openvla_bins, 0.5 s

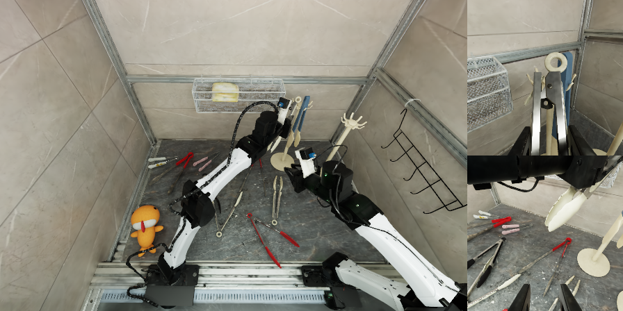R 207 46 689, -46 -39 79, 87 -37 32, 29. L 213 -157 753, 62 -58 53, 78 48 -40, 35. Camera 885, 1 -64 -77

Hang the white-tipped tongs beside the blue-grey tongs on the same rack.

128 128 128 128 128 128 79 128 128 129 128 128 128 0
